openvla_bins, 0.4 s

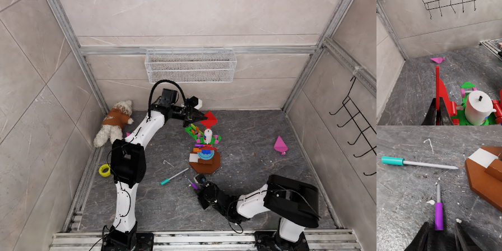R 51 299 888, -51 -12 85, 77 -49 40, 34. L 71 -36 843, 97 17 16, -7 86 -50, 2. Camera 897, 0 -64 -77

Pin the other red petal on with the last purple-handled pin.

125 129 134 129 128 128 94 128 128 128 128 128 128 0
